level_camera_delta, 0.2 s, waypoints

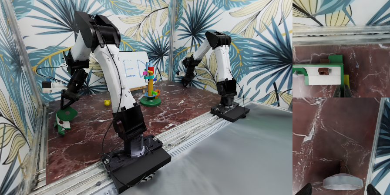R 362 312 1135, 5 87 49, 66 -39 64, 69. L -392 267 557, -48 82 -30, -54 -1 84, 4. Camera 349, 0 36 93, 100 0 0

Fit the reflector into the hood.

R502504505501498499501 L500500500500500500496
